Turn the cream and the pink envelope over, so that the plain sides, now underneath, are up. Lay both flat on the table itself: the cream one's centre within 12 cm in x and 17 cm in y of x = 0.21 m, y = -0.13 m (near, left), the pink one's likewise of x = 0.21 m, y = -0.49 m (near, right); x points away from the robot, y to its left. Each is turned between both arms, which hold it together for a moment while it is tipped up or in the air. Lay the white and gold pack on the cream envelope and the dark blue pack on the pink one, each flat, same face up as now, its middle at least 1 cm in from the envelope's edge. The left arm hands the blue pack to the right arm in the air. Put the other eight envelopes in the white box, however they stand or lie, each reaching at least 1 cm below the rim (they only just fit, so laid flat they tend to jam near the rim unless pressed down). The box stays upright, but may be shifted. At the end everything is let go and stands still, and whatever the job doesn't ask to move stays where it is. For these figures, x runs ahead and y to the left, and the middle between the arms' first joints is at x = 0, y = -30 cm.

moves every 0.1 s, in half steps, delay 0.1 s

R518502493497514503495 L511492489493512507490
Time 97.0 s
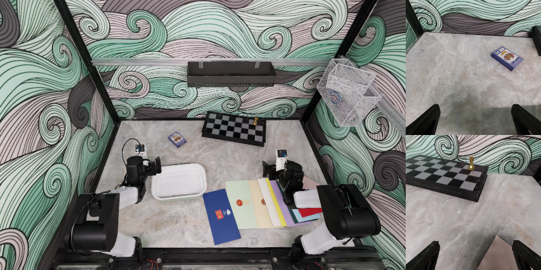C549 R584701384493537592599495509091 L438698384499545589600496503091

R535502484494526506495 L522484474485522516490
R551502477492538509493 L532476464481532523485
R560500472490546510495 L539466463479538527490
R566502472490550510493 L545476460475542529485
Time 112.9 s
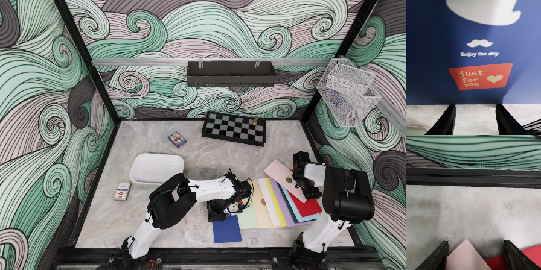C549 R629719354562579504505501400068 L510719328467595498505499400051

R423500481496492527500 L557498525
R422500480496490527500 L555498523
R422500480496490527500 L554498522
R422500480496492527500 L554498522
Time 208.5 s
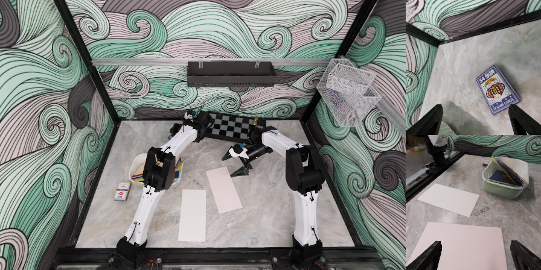C549 R527691367415541468465500594086 L469698423440559554578560520084

L496550496500490508500
L497546494500490508500
L497548492499490510500
L497548492497492511500
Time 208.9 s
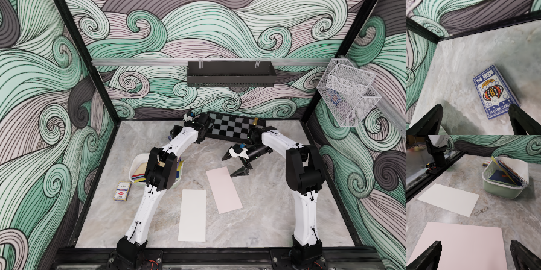C549 R527691367415541468465500594086 L469700424439558554578557526084

L496546490524468487500
L493540487553444462500
L496534487578424442500
L496534487590414431500
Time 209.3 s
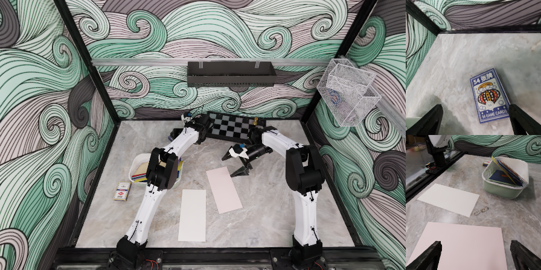C549 R527691367415541468465500594086 L468702425438557553578536552084

L496534487566436452500
L496534487538458475500
L496534487514478494500
L496534487503490503500
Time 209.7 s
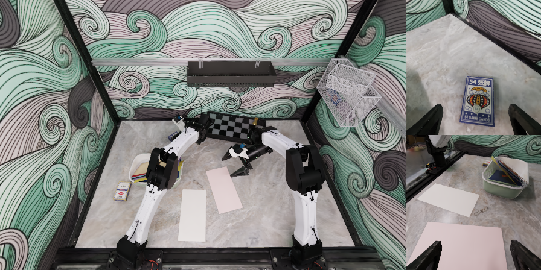C549 R527691367415541468465500594086 L469701425438557554565500576084

L494536486497494509500
L496538485492498511500
L494534486492498511500
L497528489490500510500
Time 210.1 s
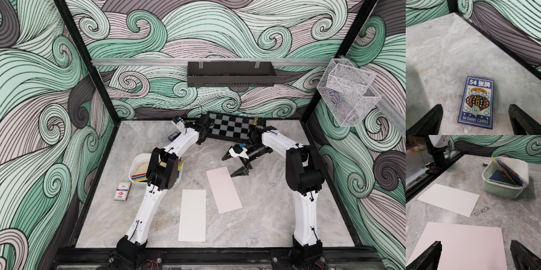C549 R527691367415541468465500594086 L468703425436555553562497578084

L498520490493502507500
L501508493496502504500
L503498497
L504486504
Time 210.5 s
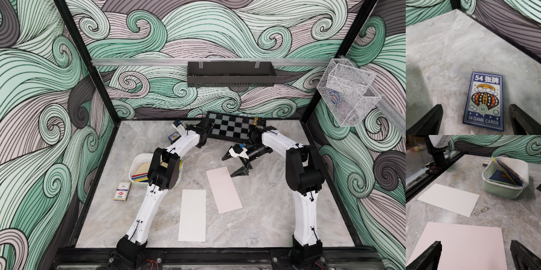C549 R527691367415541468465500594086 L467708423434555551562502579084

L501486504
L501486504
L501486504
L501486504
L501488504
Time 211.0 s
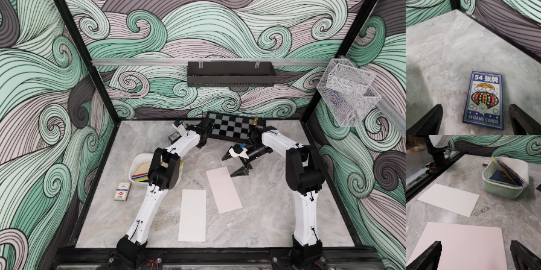C549 R527691367415541468465500594086 L467708423434555551562503578084

L501488504
L501488504
L500488503
L500490503
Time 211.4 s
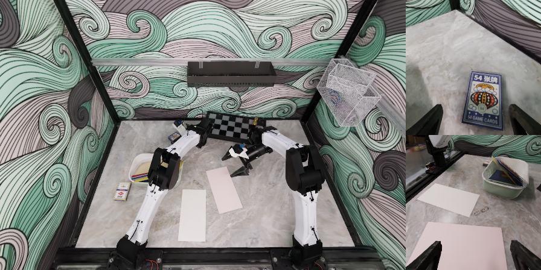C549 R527691367415541468465500594086 L467707423434555551562502578084

L501490501
L500490500
L500492500
L499494499
L499494499
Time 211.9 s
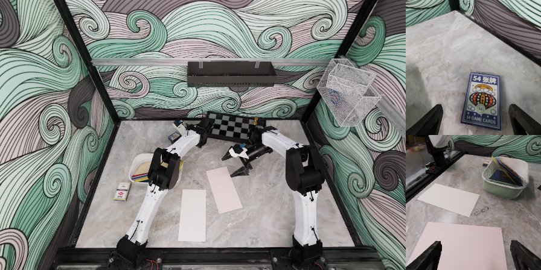C549 R527691367415541468465500594086 L468707423434555552562501578084

L499496499
hold
hold
L499506499
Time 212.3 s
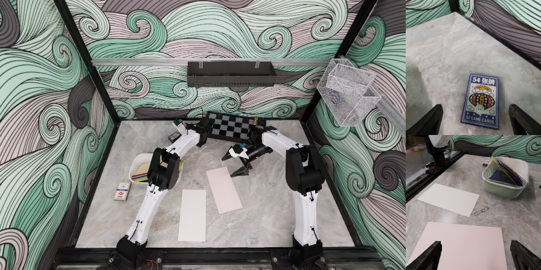C549 R527691367415541468465500594086 L468705424434555552562500578084

L499508499
L499506499
L503530506
L507552513
L509566514
L507582513
L503592506493500502500
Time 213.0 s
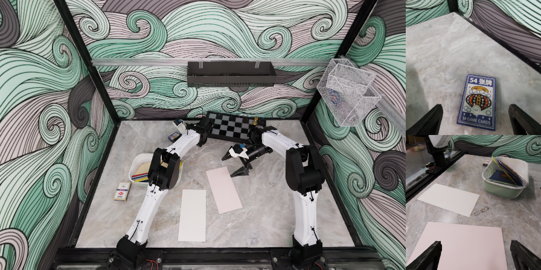C549 R527691367415541468465500594086 L469707425435554553562498578084

L501590501493500502500
L500576500493500502500
L500568497493500502500
L500562497492500503466
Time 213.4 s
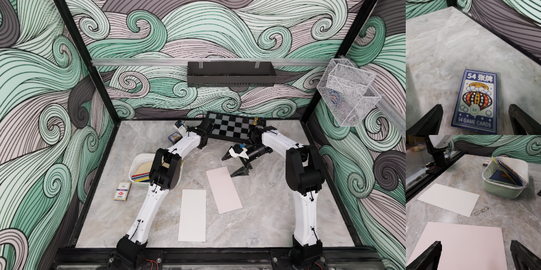C549 R527691367415541468465500594086 L469711426435554553562498578084

L500560494492500503466
L500560494492500503482
L497558494492500503500
L497552494492500503500
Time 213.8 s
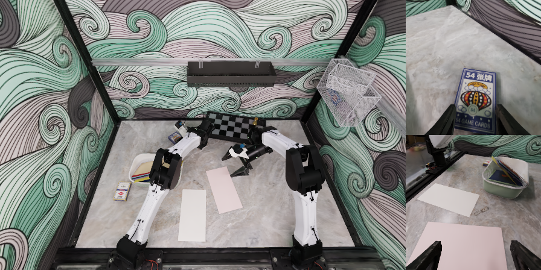C549 R527691367415541468465500594086 L469713426435554553562498578051

L497536494493500502500
L503536494492500500500
L503534494491502497500
L504502496491514497500
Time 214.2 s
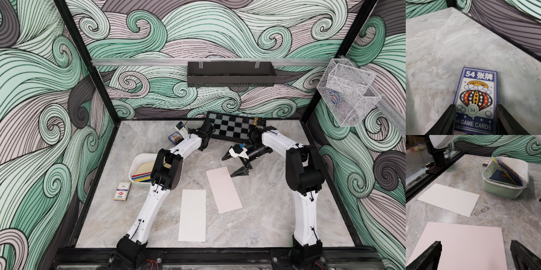C549 R527691367415541468465500594086 L469714426433551554562500578051

L506472497491528494500
L506460500490532493500
L512432514491538492500
L516406529494544494500
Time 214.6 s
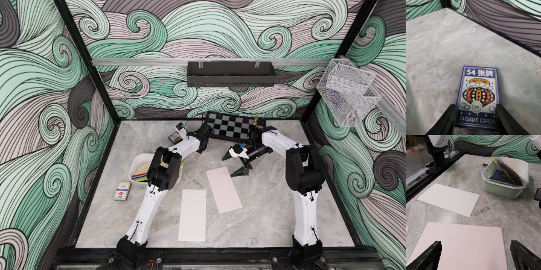C549 R527691367415541468465500594086 L469714425439554558570503571050

L520398531500540494500
L527370532506542494500
L530346532511544494500
L522350527517532494500
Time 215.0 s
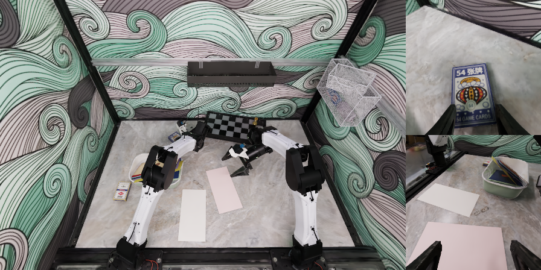C549 R527691367415541468465500594086 L472711426452561563583509554050

L513354527520524494500
L517364500520528494500
L522374471518534496500
L522374466520532494500
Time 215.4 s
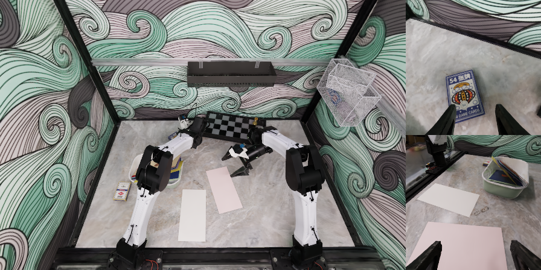C549 R527691367415541468465500594086 L474705423462563568590509542050

L533362466525536491500
L540366461528538488500
L540382458525536491500
L545388454525538488500
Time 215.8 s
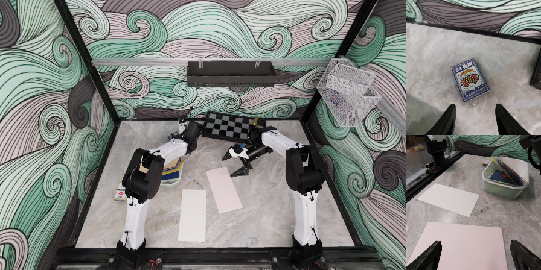C549 R527691367415541468465500594086 L476699414475564572596508526050

L546390450525542488500
L539396454524536490500
L543390453527538490500
L546390450527540487500
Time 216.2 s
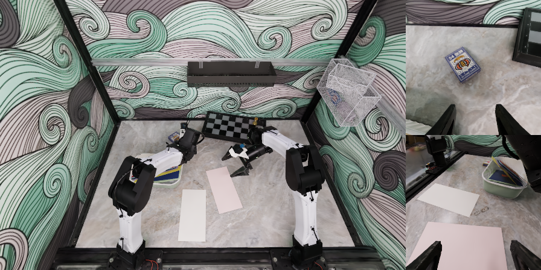C549 R527691367415541468465500594086 L479696404488565575599506511050

L540400453525536488500
L542398449525538488500
L545398446525542488500
L539406449522538488500
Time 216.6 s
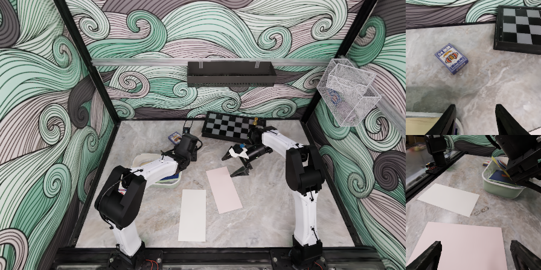C549 R527691367415541468465500594086 L484693392505565576599504490050

L542402446524540487500
L543406441524542487500
L539412443522536488500
L542412440522538488500
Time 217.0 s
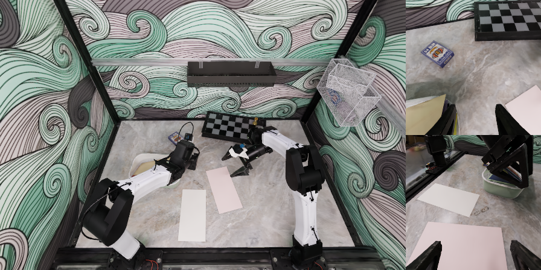C549 R527691367415541468465500594086 L487691383519565574597501474050

L542412434522540488500
L533420440521536490500
L533426434518540490500
L532434427518542490500
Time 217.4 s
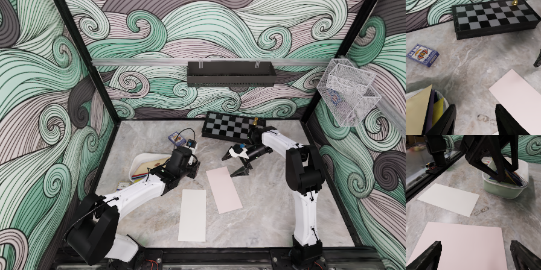C549 R527691367415541468465500594086 L492686372535563570590499456050

L527442432517538491500
L524454426517540491500
L522462426515542490500
L517468433515538490500
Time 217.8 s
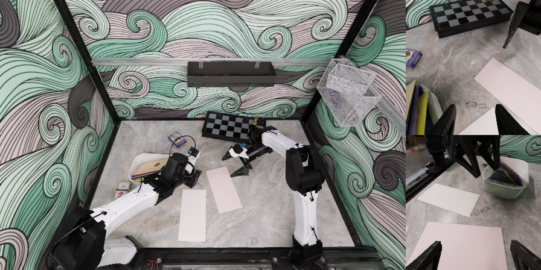C549 R527691367415541468465500594086 L494687361546563563582498442050

R479502482500492500500 L513476440517540488500
R461502465500484500500 L509482448520540488500
R450502457500482500500 L506486453520538488500
R464502468499486501500 L510464476522528486500
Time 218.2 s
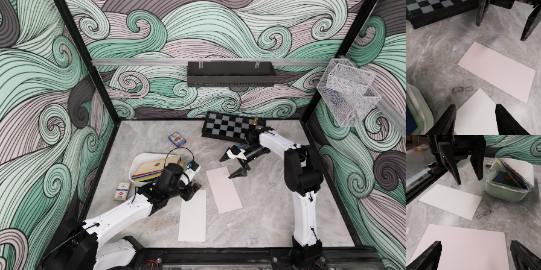C549 R522691363417541463459500591086 L493695348557566549568495427050

R476502476499490501500 L511454489525524483500
R481502482499492501500 L510452496525522483500
R480502480497492500500 L506460494525520486500
R480502480497492500500 L507460498525520486500
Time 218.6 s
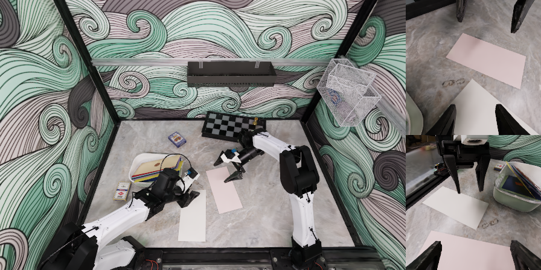C549 R518691360419541458454499589086 L493699344563565543561493421050

R481502482497492500500 L508456500525518486500
R484500487 L509452506525516486500
R487500490499496501500 L509452506525514486500
R486498489500496500500 L509454506524514487500
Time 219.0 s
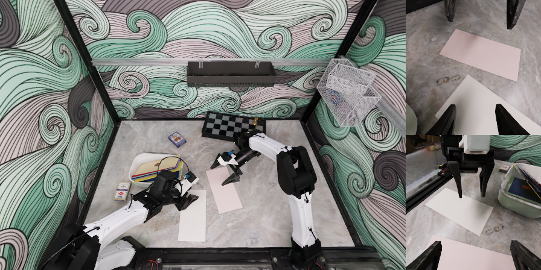C549 R515691357421541455451500587086 L492701342566564539555493417050

R484498490500496500500 L507458504524512487500
R489498495 L509454508524510487500
R494498500 L509452511524506487500
R499498504 L510446515524504487500
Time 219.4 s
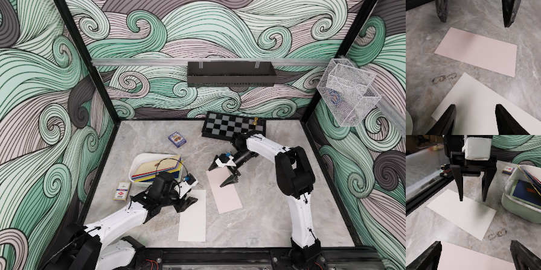C549 R513691355422541453449500586086 L492702341568564536552493415050

R499498504 L509446517522504488500
R499498504 L509446517522504488500
R499498504 L509446517522504488500
R499498504 L507452515520502488500
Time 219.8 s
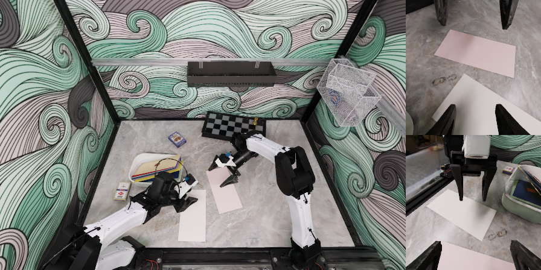C549 R513691355422541453449501586086 L492700342570561538551495414050

R499498504 L506464511513502493500
R499498504 L504480507507500496500
R499498504 L501492504
R499498504 L501494504
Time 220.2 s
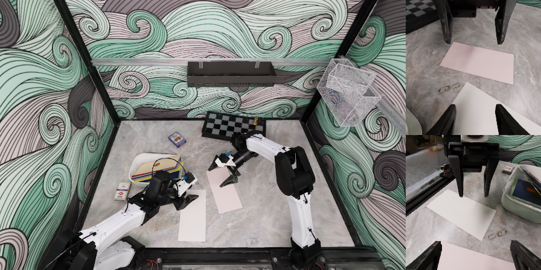C549 R513691355422541453449501586086 L493696343572556541550498414050

L503494503
L501496501
L501496501
L501496501
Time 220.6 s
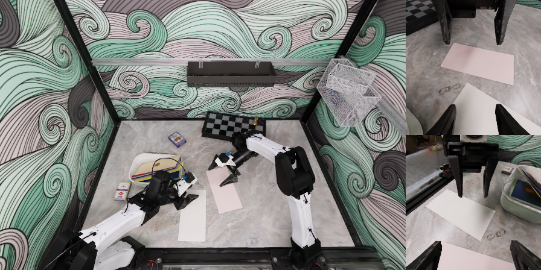C549 R513691355422541454449500586086 L493696343572556541550498414050

L501496501
hold
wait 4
L507476518499484501507
L513450535499470501507
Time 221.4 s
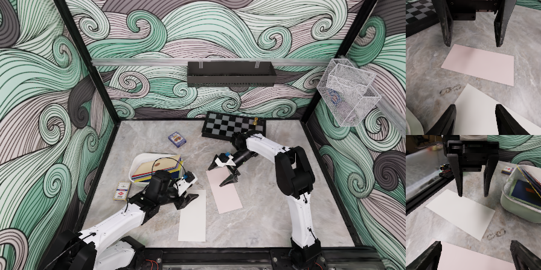C549 R513691355422541454449500586086 L493695343572556542551498414051

L518432553499458501511
L509436562497448503507
L494460572493444504511
L484482579489442506508
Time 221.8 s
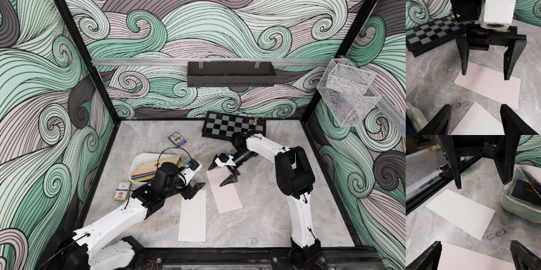C549 R513691355422541454449500586086 L498681351566551555564501423065

L478506560487456507500
L474512561489456506507
L473514568492456506507
L478514557492464506500
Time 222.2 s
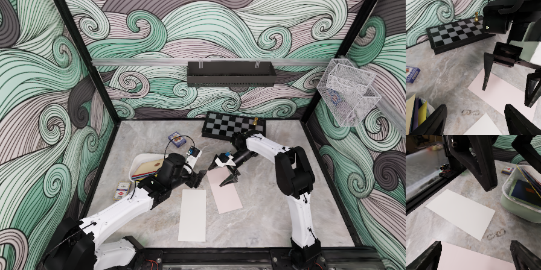C549 R513691355422541454449500586086 L497677362552553567579499439075

L473518565494462506508
L466522570496458504508
L468524561496464504500
L464526568497460503500
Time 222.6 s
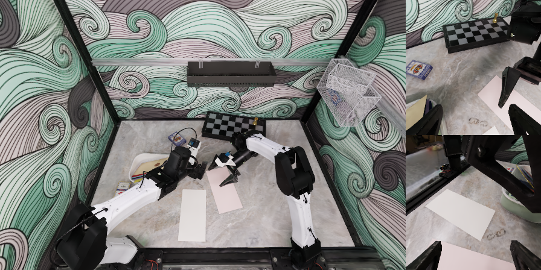C549 R513691355422541454449500586086 L495678373538556574589499455084

L461520577499458501500
L468514567501464501500
L464516571501460501500
L461520574501456501500
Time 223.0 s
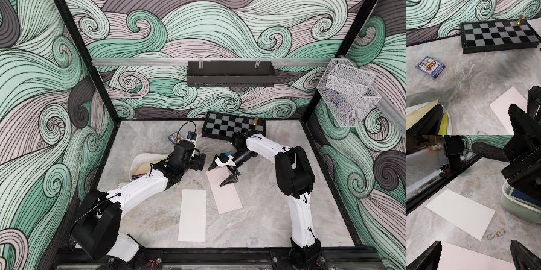C549 R513691355422541454449500586086 L492680382525557578595499470084

L467516566501464501500
L460522570500460503500
L457524573499456504500
L464520563499462504500
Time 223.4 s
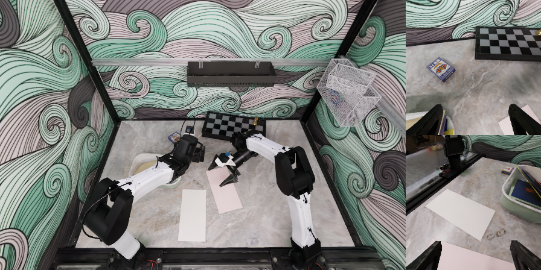C549 R513691355422541454449500586086 L490681391514555582599499485084

L457532561496460504500
L451540561493456504500
L457536553494462506500
L454542556493460507500
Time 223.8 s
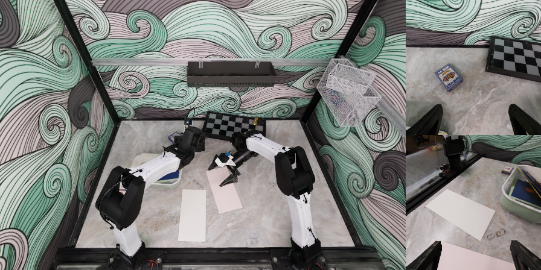C549 R513691355422541454449500586086 L487681405498553584600497504084

L450544557490456507500
L457538550493462507500
L450544552490458507500
L444550552489454509500
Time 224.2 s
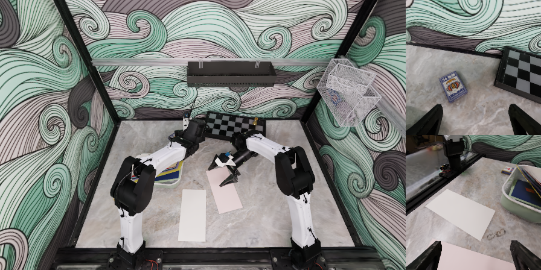C549 R513691355422541454449500586086 L484682414485554583598496520084

L454546544489462509500
L447558543487460510500
L443568542486456512500
L451560536487462510500
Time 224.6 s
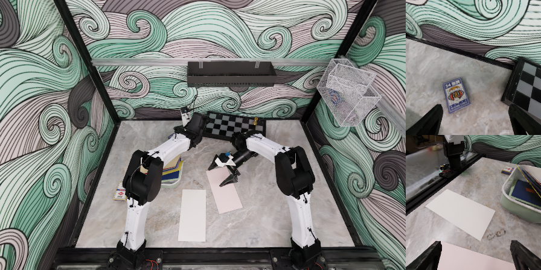C549 R513691355422541454449500586086 L481683425471553580593494537084

L445582525486458512500
L439600514483454512500
L451586508486462512500
L449602484485460513500
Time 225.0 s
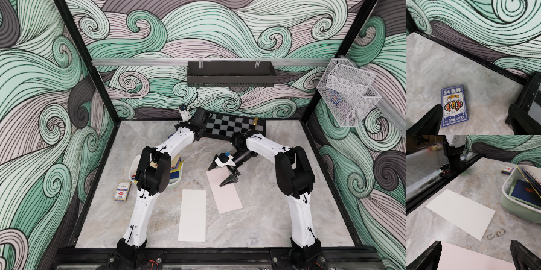C549 R513691355422541454449500586086 L478689432460554574586493551084

L449610461485454513500
L457588467489462511500
L461594462489460511500
L463594458487458513500
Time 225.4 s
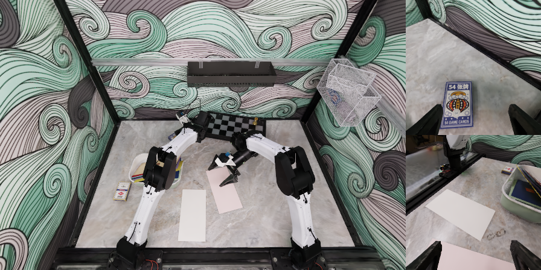C549 R513691355422541454449500586086 L473701430447556564574495567084

L468580461489462511500
L468584458486474514500
L472578454483484517500
L478570462486492517500
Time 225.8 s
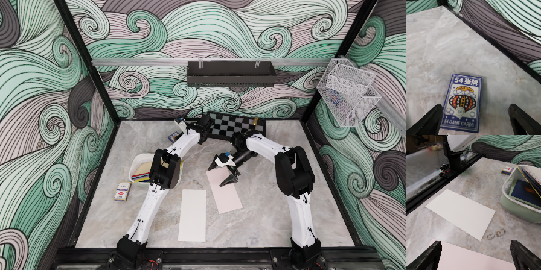C549 R513691355422541454449500586086 L471708429440557556564493577084

L483562469486494517500
L486560475487496516500
L487550479490496516500
L487556479490498516500
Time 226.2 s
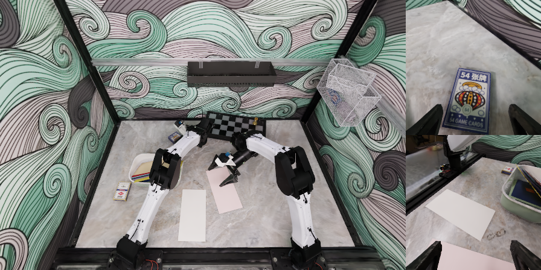C549 R513691355422541454449500586086 L470711428439557554563494578084

L486562478487498516500
L487566476486498517500
L488556480487498516500
L487552479487498516500
